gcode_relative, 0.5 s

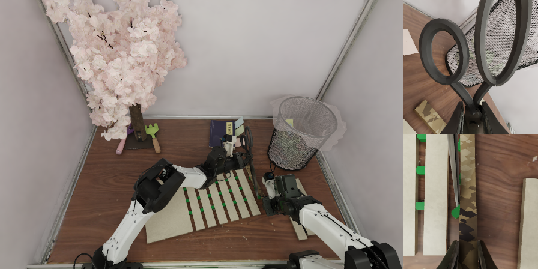R 246 -255 41, 45 11 -89, 25 -97 1, 21. L 425 -191 104, 46 -88 -15, -46 -38 80, 22. Camera -148 24 888, 66 -1 -75, 0 -100 2

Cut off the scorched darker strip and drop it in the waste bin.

T1 G91 G1 X0.0 Y0.0 Z0.0 A0.0 B0.0 C0.0 S0.0
T2 G91 G1 X-2.4 Y-1.8 Z0.8 A0.0 B0.1 C-0.8 S0.0
